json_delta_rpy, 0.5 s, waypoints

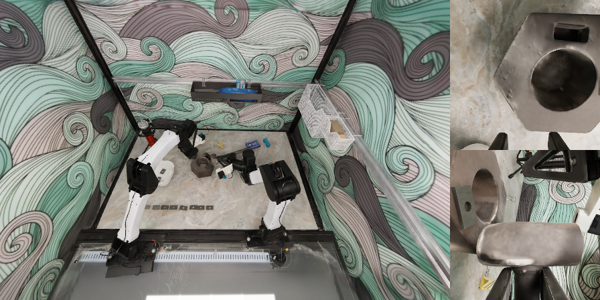R 390 -116 141, 56 80 -20, 19 11 98, 20. L 436 35 129, 14 -17 -98, -76 -64 0, 34. Camera -146 -61 882, 62 -10 -77, -12 -99 3

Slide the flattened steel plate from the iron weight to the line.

{"right": {"position": {"x": -7.9, "y": -78.0, "z": 11.0}, "rotation": {"roll": 0.0, "pitch": -0.8, "yaw": 1.4}, "grip": 0.00}, "left": {"position": {"x": -42.8, "y": -71.2, "z": -12.7}, "rotation": {"roll": -0.6, "pitch": -0.2, "yaw": 0.1}, "grip": 0.35}}
